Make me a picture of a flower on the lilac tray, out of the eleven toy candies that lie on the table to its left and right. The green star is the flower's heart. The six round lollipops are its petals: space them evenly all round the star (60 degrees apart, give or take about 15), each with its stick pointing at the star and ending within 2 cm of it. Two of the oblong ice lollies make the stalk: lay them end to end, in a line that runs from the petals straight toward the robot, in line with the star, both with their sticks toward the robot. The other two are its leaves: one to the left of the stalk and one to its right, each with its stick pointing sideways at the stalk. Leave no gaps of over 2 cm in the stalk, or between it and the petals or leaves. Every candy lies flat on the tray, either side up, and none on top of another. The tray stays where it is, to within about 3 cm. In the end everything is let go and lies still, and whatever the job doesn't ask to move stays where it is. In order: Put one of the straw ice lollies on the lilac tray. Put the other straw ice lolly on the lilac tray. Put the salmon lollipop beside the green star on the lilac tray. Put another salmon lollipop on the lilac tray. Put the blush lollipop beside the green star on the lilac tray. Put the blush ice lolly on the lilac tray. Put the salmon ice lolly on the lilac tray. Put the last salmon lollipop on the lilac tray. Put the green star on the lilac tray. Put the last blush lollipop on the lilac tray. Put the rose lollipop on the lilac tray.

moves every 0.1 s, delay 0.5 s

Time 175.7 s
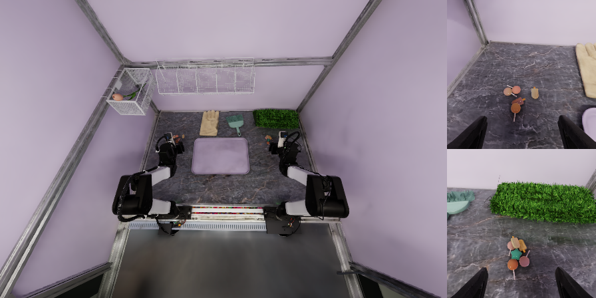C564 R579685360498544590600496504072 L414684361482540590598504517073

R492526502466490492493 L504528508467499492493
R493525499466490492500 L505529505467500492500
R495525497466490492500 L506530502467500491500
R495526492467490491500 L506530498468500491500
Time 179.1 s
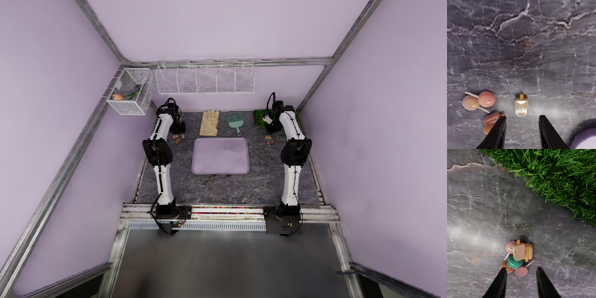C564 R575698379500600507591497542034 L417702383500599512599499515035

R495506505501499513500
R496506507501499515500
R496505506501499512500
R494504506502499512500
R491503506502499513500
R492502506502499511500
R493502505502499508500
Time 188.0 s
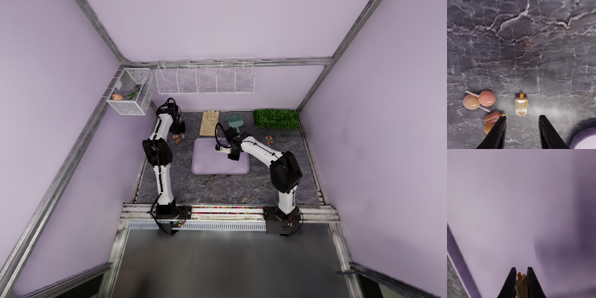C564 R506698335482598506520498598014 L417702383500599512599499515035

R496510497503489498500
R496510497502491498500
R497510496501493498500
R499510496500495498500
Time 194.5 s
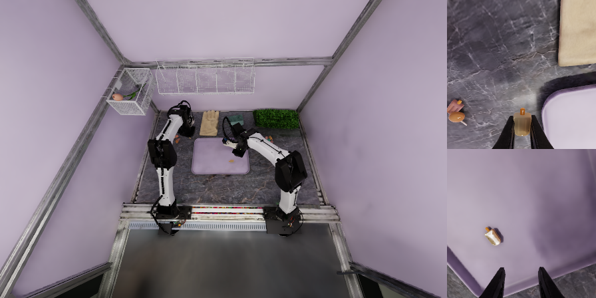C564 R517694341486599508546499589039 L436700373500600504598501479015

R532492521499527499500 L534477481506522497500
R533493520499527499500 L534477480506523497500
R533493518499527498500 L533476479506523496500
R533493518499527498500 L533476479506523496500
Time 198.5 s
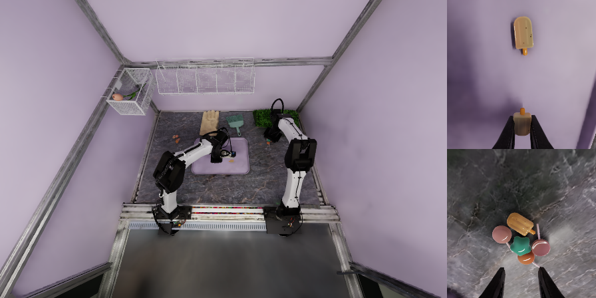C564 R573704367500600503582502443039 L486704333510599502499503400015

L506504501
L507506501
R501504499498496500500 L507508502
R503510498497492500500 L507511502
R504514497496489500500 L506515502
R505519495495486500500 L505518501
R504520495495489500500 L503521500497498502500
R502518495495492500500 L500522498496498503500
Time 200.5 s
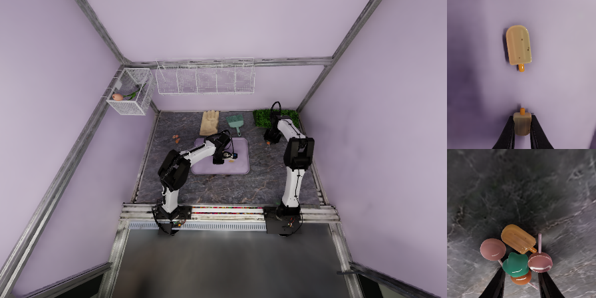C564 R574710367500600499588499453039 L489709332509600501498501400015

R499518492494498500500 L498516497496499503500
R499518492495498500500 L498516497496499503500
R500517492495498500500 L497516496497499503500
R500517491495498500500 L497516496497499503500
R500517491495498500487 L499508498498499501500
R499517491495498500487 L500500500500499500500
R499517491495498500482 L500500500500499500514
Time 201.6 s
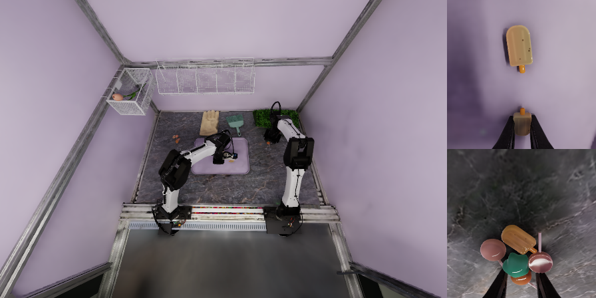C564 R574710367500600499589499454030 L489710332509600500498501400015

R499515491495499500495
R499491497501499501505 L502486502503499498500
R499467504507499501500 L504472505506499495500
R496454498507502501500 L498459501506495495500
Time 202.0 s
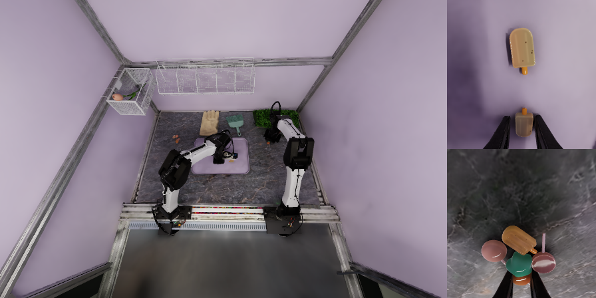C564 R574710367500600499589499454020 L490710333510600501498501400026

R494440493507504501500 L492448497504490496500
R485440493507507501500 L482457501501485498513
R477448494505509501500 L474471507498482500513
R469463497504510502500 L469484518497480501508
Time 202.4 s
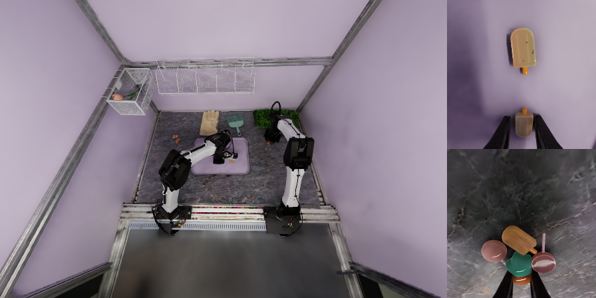C564 R574710367500600499589499454020 L490709333510599502499502400026

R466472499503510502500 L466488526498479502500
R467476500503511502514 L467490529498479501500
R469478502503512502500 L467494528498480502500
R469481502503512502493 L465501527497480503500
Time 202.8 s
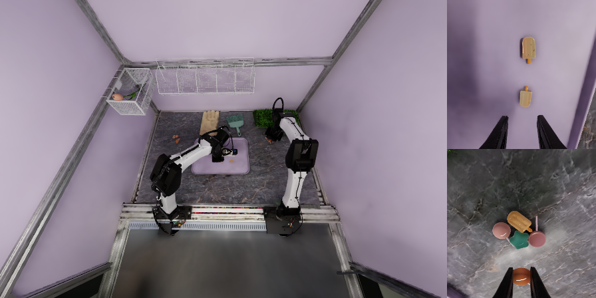C564 R574701367500600503587501451020 L489697333514599507507506400035

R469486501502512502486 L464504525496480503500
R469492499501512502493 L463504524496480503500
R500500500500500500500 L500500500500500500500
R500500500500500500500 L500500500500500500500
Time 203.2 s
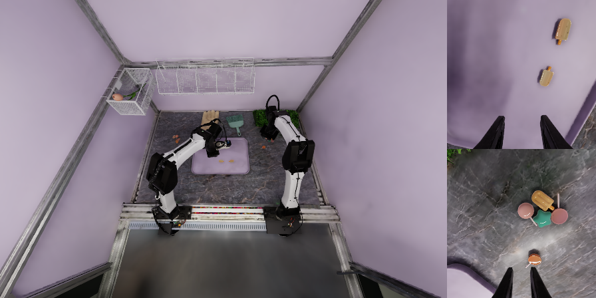C564 R564696367500600505583503444025 L480692340513599509528505404038

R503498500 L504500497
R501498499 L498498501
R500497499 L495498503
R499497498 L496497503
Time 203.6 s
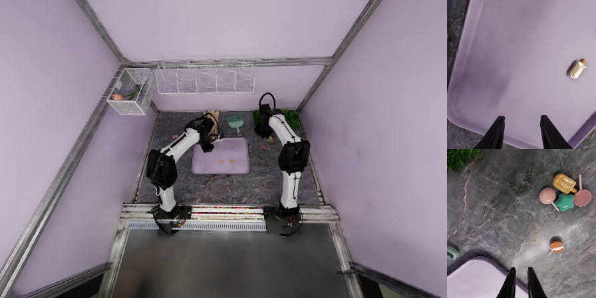C564 R554694368499600507578506438016 L470692348511599508546502411038

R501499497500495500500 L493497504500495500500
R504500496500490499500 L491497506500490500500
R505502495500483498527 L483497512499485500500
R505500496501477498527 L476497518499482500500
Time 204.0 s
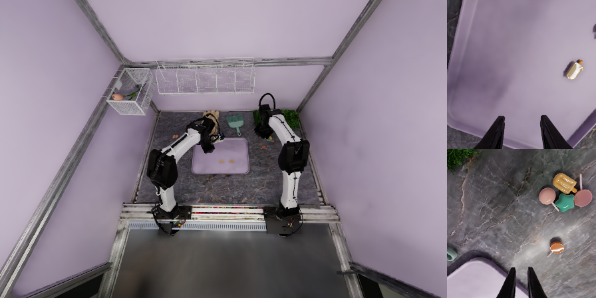C564 R555694368499600507578505438016 L472693346511599507544501410038

R506497497502474498514 L468497523499480501500
R508495498503472499500 L463501525498480501500
R508493499503472499500 L460505522497480502500
R508490499504471499500 L459506519496481503500
R506487500505471499500 L459504517496481503500
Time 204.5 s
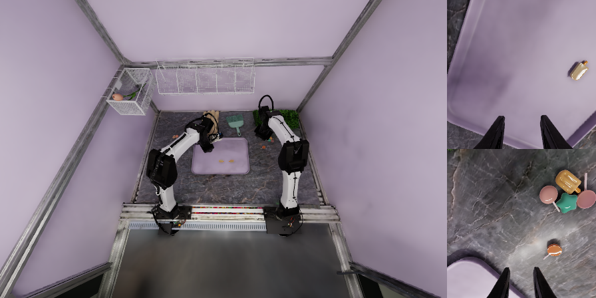C564 R556697366499600504584503445035 L469692348511599508551501414038

R506487499505470499500 L458503517497482503500
R506484500506471500500 L456503515497481503500
R507482501506471500500 L455504513496481504500
R507481502507471500500 L455505512496481504500
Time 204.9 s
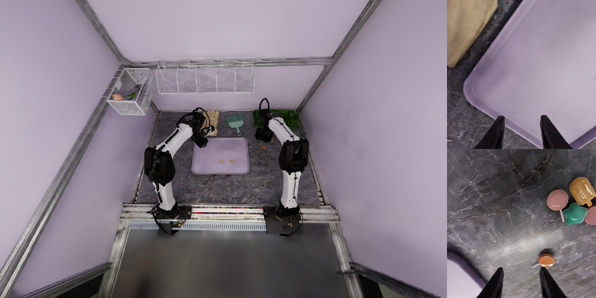C564 R558701364500600501595500468042 L459691356510599509568500426038

R506482502506470500500 L455505511496481504500
R505483500506470500500 L454507509496481504500
R505484500506470500500 L453507508496481503500
R506484499505470500500 L452510508496481503500
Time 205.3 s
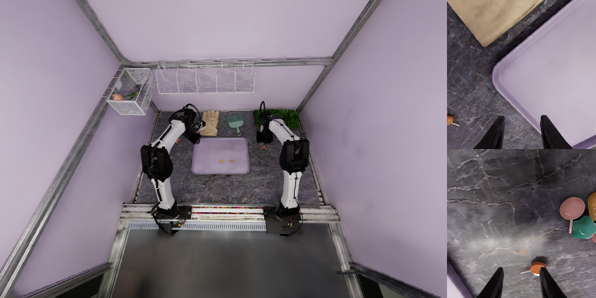C564 R560704362500600499600499495042 L447691361508599509580499441038

R506484500506471500500 L452513508496481503500
R506484500506471500500 L454516507496481504500
R505484500506472500500 L457518506495483504500
R503482502506478501500 L469514504496487503500
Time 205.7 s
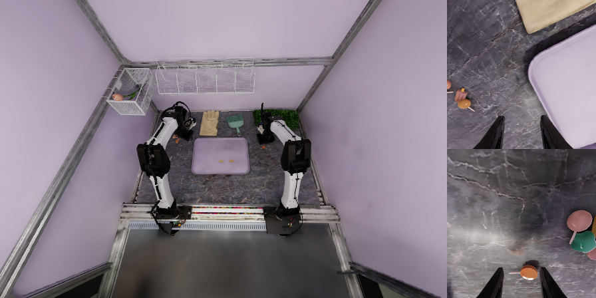C564 R562706361500600500597500523042 L434691366506599509590499457038

R503483503506481501500 L473514503497487503500
R503483502505483501500 L477513502497487502500
R503483501505485501500 L478513503497488502500
R502482501505474500500 L479514504497487502500
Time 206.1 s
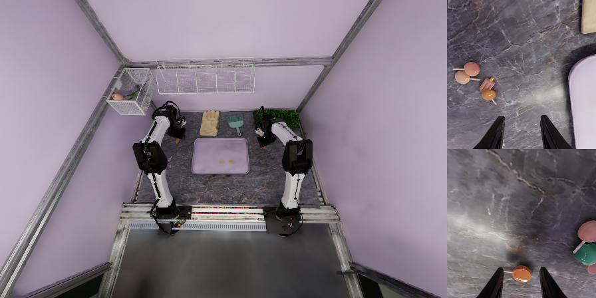C564 R563707360501600500588500548042 L420694369503600507597498475038

R500481502505466500500 L481514501497487502500
R500480503505461500500 L484513501497488503500
R499480503505467501500 L487511501498490503500
R499480503505466501500 L488512502498490503500
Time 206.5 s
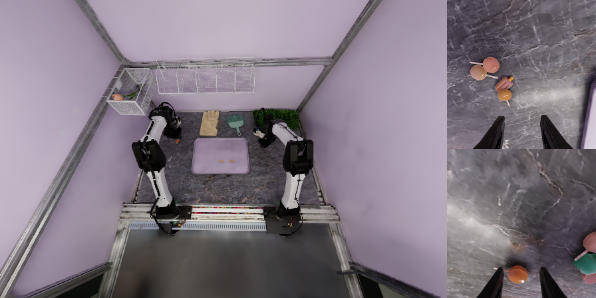C564 R564708359501600500577499563042 L413697370503600506599498488038

R499480503505464501500 L489512503499489502500
R499480502505460500500 L488514504499488502500
R499480502504464500500 L488514504499489502500
R499480502504475501500 L489512503499492503500
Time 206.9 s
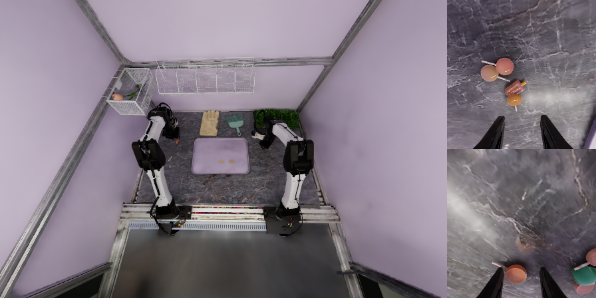C564 R565709359501600500556499583042 L410700371502600505600498499038

R499480502504485501500 L490509503499495503500
R499480502504492501500 L490507502499497503500
R499480502504496502500 L491506502499498503500
R499480502504497502500 L491506502499498503500
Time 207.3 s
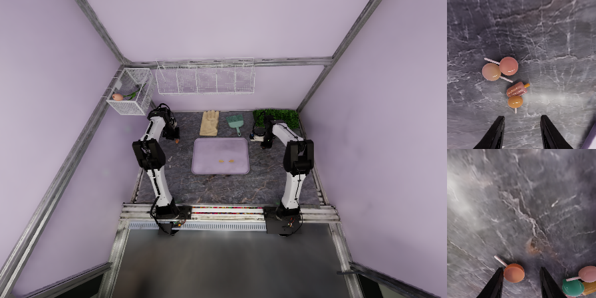C564 R565709359501600501525499597042 L409701371503600504600497507038

R499480502504498502500 L492505502499498503500
R499482501503499502500 L494503501
R499488499 L496501500
R498496498
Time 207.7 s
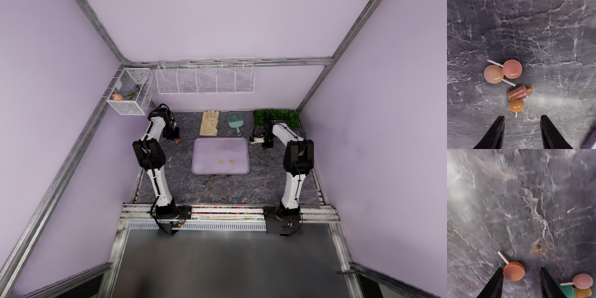C564 R565709359501600501510498600042 L409702371502600504599497512038

R498501497
R498502498
R498502499
R499502500
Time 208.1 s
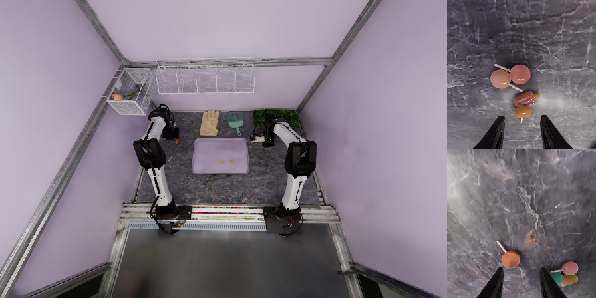C564 R565704360501600506508494600042 L407704372500600503599500513038

hold
hold
hold
hold
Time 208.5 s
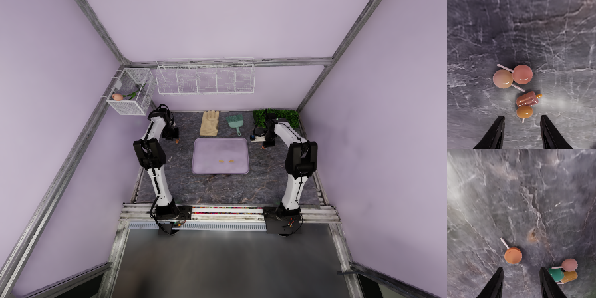C564 R565703360500600505508495600042 L406704372499600503599500514038

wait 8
R497509497498499499500
R494516494495497499500
R494520492494496499500
R495521490493496499500
R495517491494496499500
R495513492495497499500
R495512492495497499500
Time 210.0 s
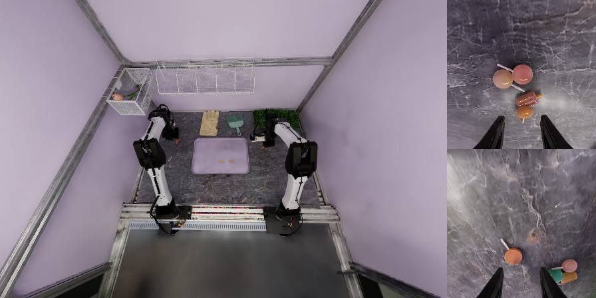C564 R565704360499600505508495600042 L406704372499600503599500514038

R496511492495497499500
R496510492496497499500
R496512492496497499500
R496514491495497499500
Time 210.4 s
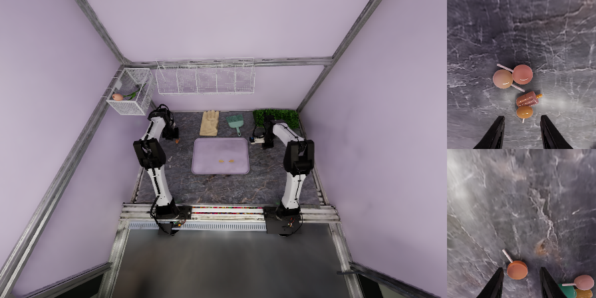C564 R565709358500600500507500600042 L406704372499600503599500514038

R496516491494497499500
R497518490494497499500
R497520489494497499500
R497520489494497499500
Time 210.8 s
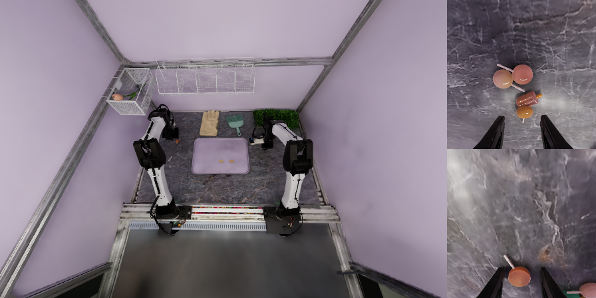C564 R565710358500600498507502600042 L406704372499600503599500514038

R497520489494497499500
R497520489494497499500
R497520489494497499500
R497520489494497499500
R497520489494497499500
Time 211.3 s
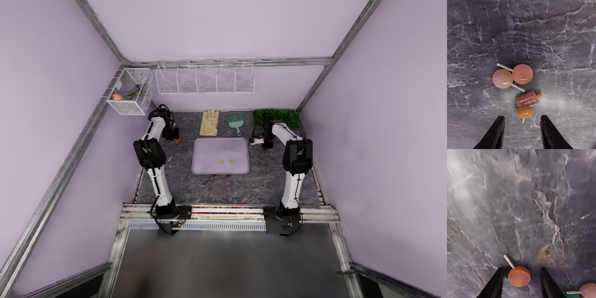C564 R565710358500600497507503600042 L406704372499600503599500514038

R497520489494497499500
R497520489494497499500
R497520489494497499484
R497520489494497499484
R497520487493497499491
R497519483492497499500
R497519483492497499500
R497520483492497499500
R497519483492497499488
R497520483492497499488
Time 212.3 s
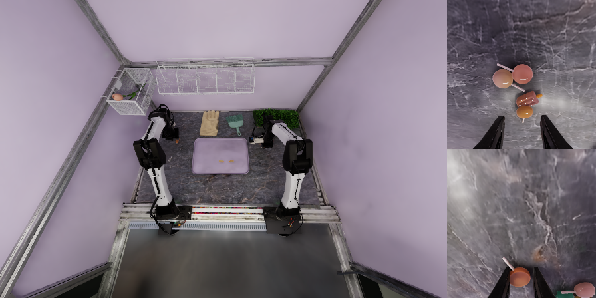C564 R565710359500600499507501600027 L406704372499600503599500514038

R497519482491497499494
R497520481491497499495
R497519482491498499495
R497519482491498499495
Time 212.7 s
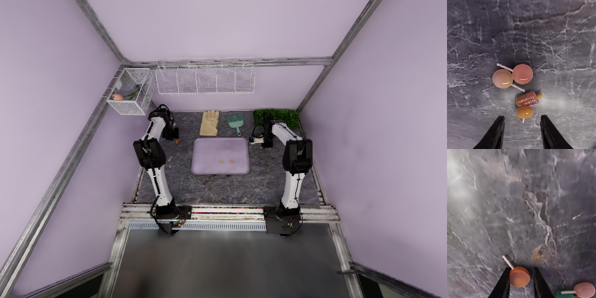C564 R565710360500600500507500600024 L406704372499600503599500514038

R496496489498498500505
R495472496505498501500
R493457489504503501500
R491444483504508501500
R482444485505515501500
R474454486504520502500
R467470489503523502500
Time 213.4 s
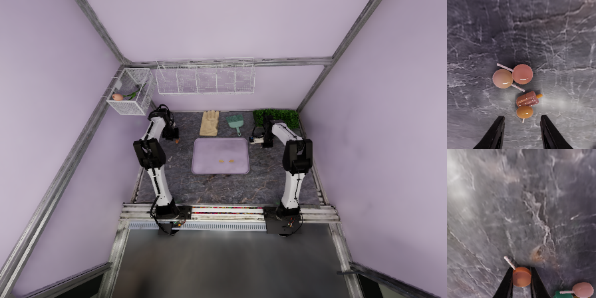C564 R565710360500600500506500600020 L406704372499600503599500514038

R464479492502526502500
R463480495503528502500
R463480497504529503500
R463484497504529503500
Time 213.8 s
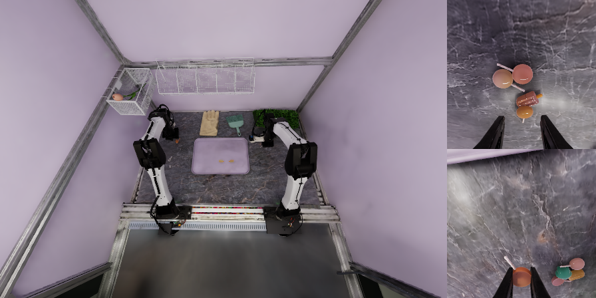C564 R561700356500600501513499599020 L406704372499600503599500514038

R464487496503529503500
R463487495503529503500
R463489495503529503500
R463492494502529503500
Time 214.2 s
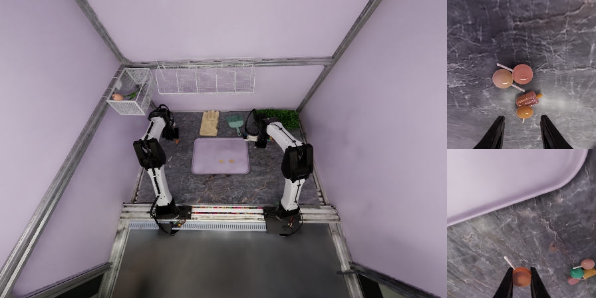C564 R550696352500600500534500594020 L406704372499600503599500514038

R463494493502530503500
R463496493502530503500
R463498493501530503500
R462500494502529503500
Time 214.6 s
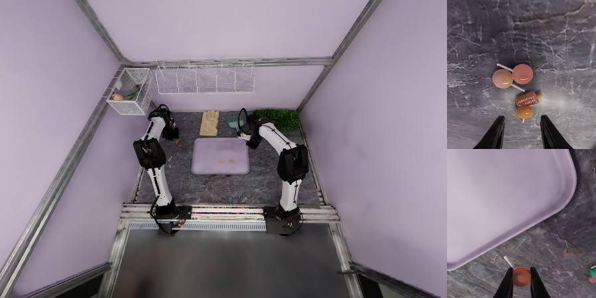C564 R539694350499600502556499583020 L406704372499600503599500514038

R462501494502529503500
R462504493502529503500
R462504496503528503500
R471502500503523503500
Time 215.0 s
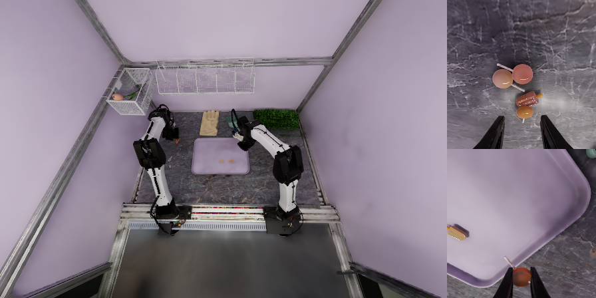C564 R527694346498600502575500567020 L406704372499600503599500514039

R475502503504522504500
R479501504504521504500
R479501505504519503500
R480503505504519503500
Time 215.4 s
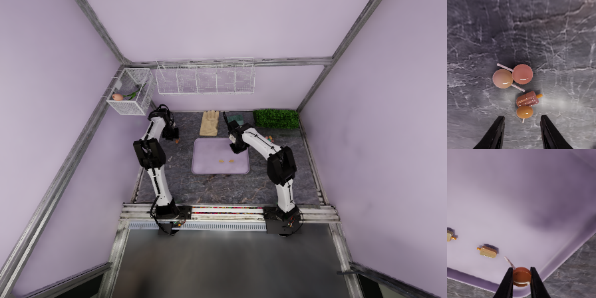C564 R516697342499600500589501546020 L406704372499600503599500514039

R482503506504518503500
R484501507504517503500
R487499508505514503500
R488500508505513502500
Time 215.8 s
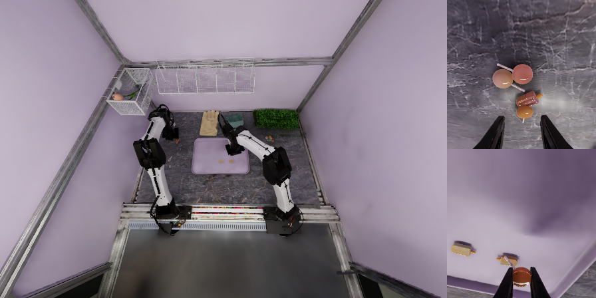C564 R510700339498600498596502528020 L406704372499600503599500514039

R488500508505512502500
R489502509504513502500
R490502509504511502500
R491499509505508502500
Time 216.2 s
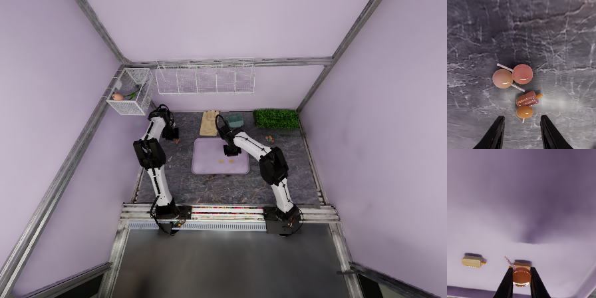C564 R507702338497600498599503513020 L406704372499600503599500514039

R491495509505505503500
R492494509505502503500
R492494508505501502500
R493494508505501502500
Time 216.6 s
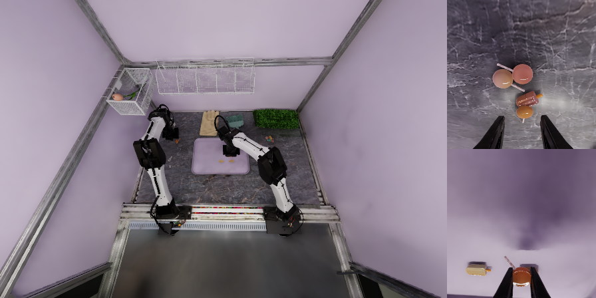C564 R505704338497600498600503502020 L406704372499600503599500514039

R493494508505501502500
R494494507505501502500
R496494506504501501500
R498495505503500500500
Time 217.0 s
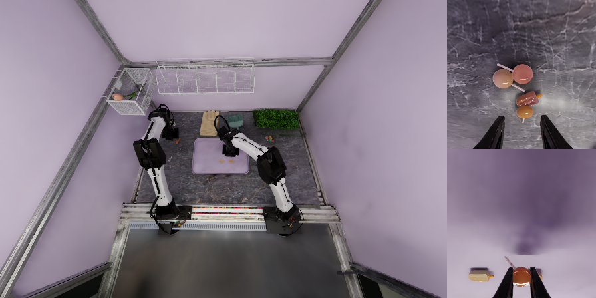C564 R505705339497600498600503497020 L406704372499600503599500514039

R500495504
R502497502
R502499500
R502499499
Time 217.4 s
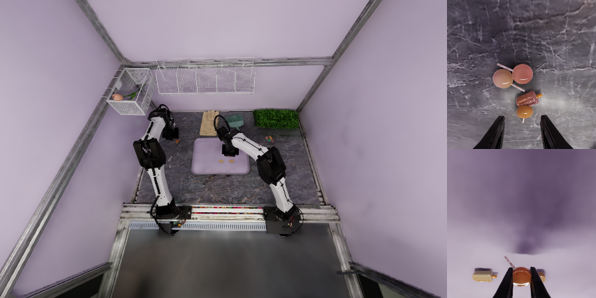C564 R503705339496600500600504497020 L406704372499600503599500514039

R502499499
hold
hold
hold
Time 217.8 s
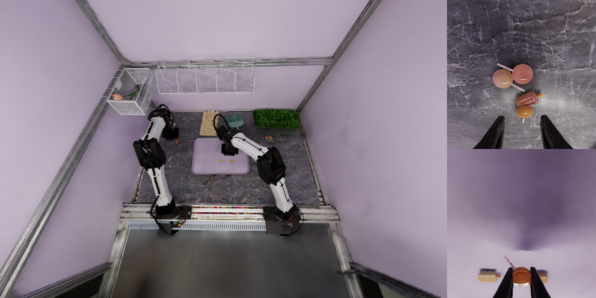C564 R503704341495600502600505496020 L406704372499600503599500514039

R504504499499500499500 L504507499499500499500
R507508500498501498500 L508514497497500499500
R509512499497501498500 L508517496495499499500
R510516498496500497500 L508519496495498499500
R509519497495500496500 L506521496494498499500
R509520496495500496500 L506524495494499499500
R508522497495500496500 L506526494493499499500
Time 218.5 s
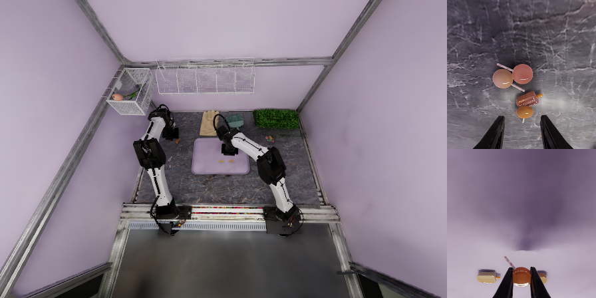C564 R503704341496600502600504496020 L406705371499600502599500514039

R508521497495500496500 L507528494493499499500
R508520497495500497500 L507530493492500499500
R508519497495500497500 L507530493492500499500
R508519497495500497500 L507530493492500499500
